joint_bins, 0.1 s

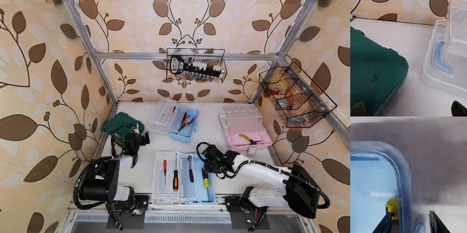R joints 49 75 40 -41 6 50, 175 -131 49, 24 12 -96, -1 -99 -12, 40. L joints -3 81 21 36 -2 -7, 374 292 95, 91 -1 -41, 3 -100 9, 93. Camera -130 60 882, 64 1 -77, 1 -100 0

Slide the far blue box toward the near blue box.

128 128 128 128 128 128 108 128 128 128 128 128 128 255
